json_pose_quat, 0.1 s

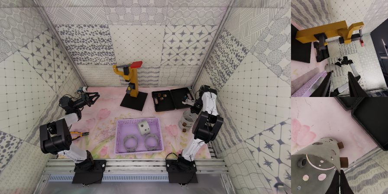R 341 -430 152, 7 8 -99, 78 -62 1, 3. L 399 284 280, 56 -82 7, -19 -5 98, 32. Camera -118 -60 895, 63 -1 -78, 0 -100 1
{"right": {"position": [0.341, -0.430, 0.152], "rotation": [0.019, -0.900, -0.433, -0.051], "gripper": 0.003}, "left": {"position": [0.399, 0.284, 0.280], "rotation": [0.675, 0.668, 0.138, 0.281], "gripper": 0.032}}

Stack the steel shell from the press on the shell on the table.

{"right": {"position": [0.339, -0.431, 0.148], "rotation": [0.016, -0.900, -0.433, -0.050], "gripper": 0.000}, "left": {"rotation": [0.675, 0.668, 0.138, 0.280]}}
